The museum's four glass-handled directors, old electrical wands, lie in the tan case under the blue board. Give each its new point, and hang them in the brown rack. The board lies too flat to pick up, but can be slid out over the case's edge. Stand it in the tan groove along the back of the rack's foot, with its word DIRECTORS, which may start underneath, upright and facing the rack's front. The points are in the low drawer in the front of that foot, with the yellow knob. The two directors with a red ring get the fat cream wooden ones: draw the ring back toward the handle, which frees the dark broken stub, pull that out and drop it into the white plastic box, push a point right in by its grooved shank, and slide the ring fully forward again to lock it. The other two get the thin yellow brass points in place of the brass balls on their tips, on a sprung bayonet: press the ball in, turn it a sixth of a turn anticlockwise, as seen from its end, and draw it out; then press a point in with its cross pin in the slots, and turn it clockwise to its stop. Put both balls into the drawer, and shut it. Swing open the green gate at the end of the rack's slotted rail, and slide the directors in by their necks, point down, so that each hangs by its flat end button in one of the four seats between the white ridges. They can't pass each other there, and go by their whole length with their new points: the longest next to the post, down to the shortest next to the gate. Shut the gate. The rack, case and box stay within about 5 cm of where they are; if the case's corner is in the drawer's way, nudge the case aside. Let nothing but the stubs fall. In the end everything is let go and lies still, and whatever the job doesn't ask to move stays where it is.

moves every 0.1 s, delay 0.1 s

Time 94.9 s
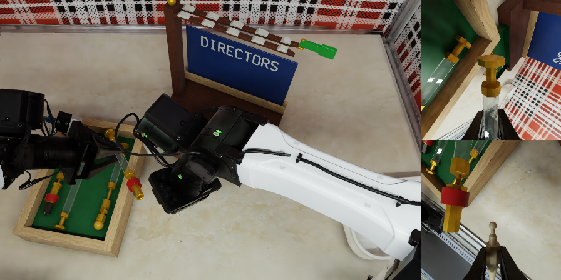C563 R486650293463593492580536548014 L462658324574561528542425550014

R499473454487516505500
R499475457487515505500
R501480471490511504500
R499487489493509503500
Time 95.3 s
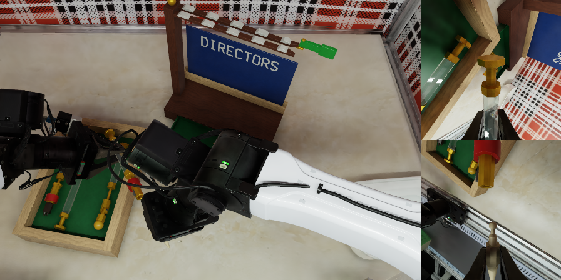C563 R483644280459590487584543533014 L462658324574561528542425550014

R496492502495507503500
R494495509497505503500
R492497512498502503500
R492496514499501503500
